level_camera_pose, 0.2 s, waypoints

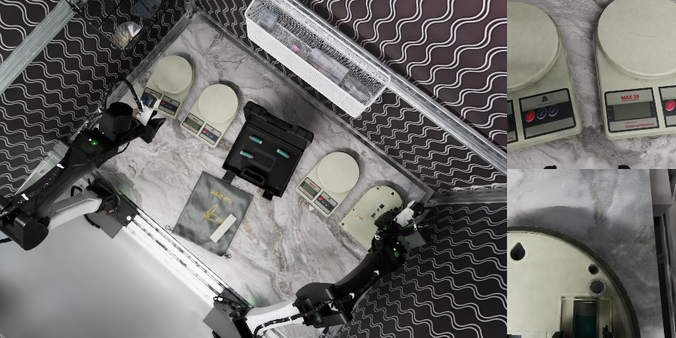R 486 1049 -23, 41 77 48, 76 0 -64, 21. L -309 944 291, 44 71 55, 78 0 -63, 35. Camera 1096, 0 99 13, 100 0 0
R621762244541577548576500436021 L423736323544571555578500437035

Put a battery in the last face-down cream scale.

R621759244542577549577500436028
